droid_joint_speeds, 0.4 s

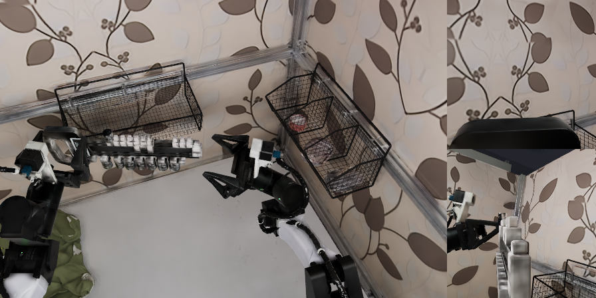R joints -3 88 64 78 -52 39, 368 -194 481, 40 77 50, 85 -52 12, 93. L joints -21 95 98 20 8 1, 466 101 546, 81 -45 38, -46 -88 -8, 84. Camera -200 -15 1162, 63 -22 -74, -35 -94 -1

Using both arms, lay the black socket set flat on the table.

[0.19, 0.29, 0.35, -0.05, -0.02, 0.02, 0.00, 0.00, 0.00, 0.00, -0.01, 0.00, 0.00, 0.54]
